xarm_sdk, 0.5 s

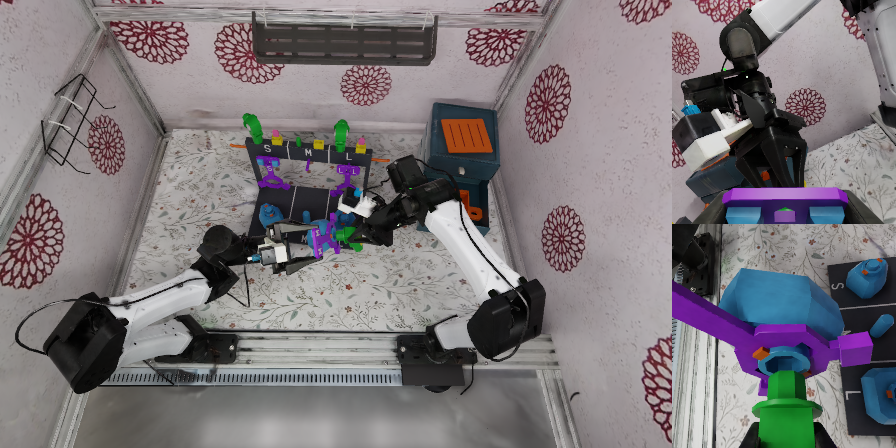R 224 -86 237, -4 72 -69, 98 -12 -17, 27. L 170 3 298, 7 -99 15, -82 -14 -55, 64. Camera -150 -33 972, 48 -1 -88, 0 -100 2
right.set_servo_cartesian([224.4, -86.2, 236.7, -166.0, -44.7, 73.3])
right.set_gripper_position(248)
left.set_servo_cartesian([169.8, 3.3, 298.2, -75.3, -55.1, 171.8])
left.set_gripper_position(579)

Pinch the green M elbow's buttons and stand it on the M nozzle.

right.set_servo_cartesian([224.3, -87.2, 243.0, -166.9, -45.0, 74.2])
right.set_gripper_position(0)
left.set_gripper_position(205)
